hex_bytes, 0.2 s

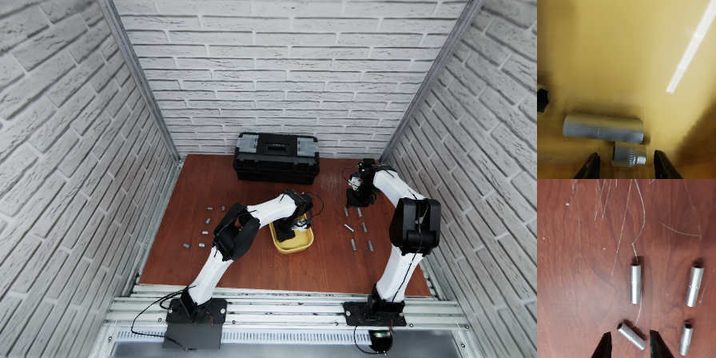R 375 808 507, -9 99 8, 100 9 -1, 27. L 55 858 389, -18 98 -4, 22 0 -97, 42. Camera 891, 1 78 63, 100 -1 0

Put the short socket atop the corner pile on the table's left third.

7FE801807800800800B4F80180580C8008008008D5
